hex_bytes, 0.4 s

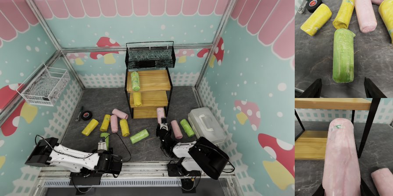R 90 804 425, -5 32 95, 100 -1 6, 39. L -297 807 245, -29 68 67, 96 21 20, 68. Camera 893, -1 77 64, 100 2 0

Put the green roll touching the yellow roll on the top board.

7CF81BA677FD7D4801FFF7077FA9AE80580281842E
